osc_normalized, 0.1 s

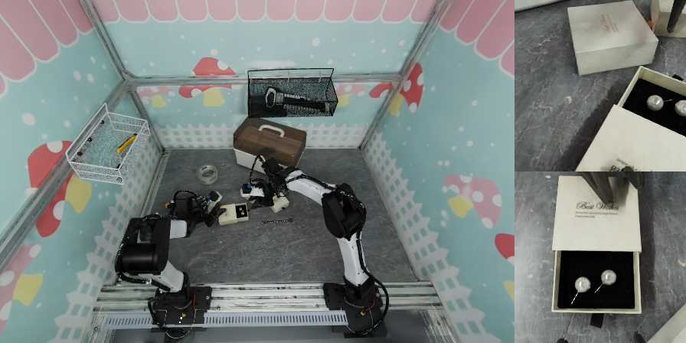R 343 55 77, -13 66 -74, 98 18 -1, 32. L 337 194 49, 56 -68 -48, -77 -63 -1, 25. Camera -124 46 887, 62 -1 -78, -1 -100 1

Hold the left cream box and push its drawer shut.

[-0.009, -0.004, -0.055, -0.003, 0.000, -0.017, 0.27, -0.003, 0.002, 0.000, 0.000, 0.000, 0.000, 0.42]
